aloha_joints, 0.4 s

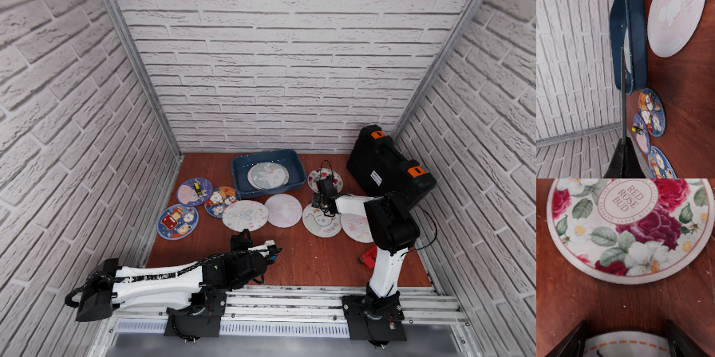R joints 20 112 61 -6 16 25, 438 -200 14, 57 -10 -81, -18 -98 0, 70. L joints -75 53 28 -22 -64 45, 198 139 177, 94 -7 -32, -33 -1 -95, 2. Camera -127 59 886, 63 1 -78, 2 -100 1
[-1.317, 0.920, 0.485, -0.378, -1.112, 0.783, 0.02, 0.343, 1.957, 1.072, -0.112, 0.286, 0.443, 0.73]

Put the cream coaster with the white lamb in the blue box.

[-0.891, 1.000, 0.439, 0.268, -0.516, 1.381, 0.00, 0.442, 1.830, 0.905, -0.242, 0.371, 0.657, 0.73]
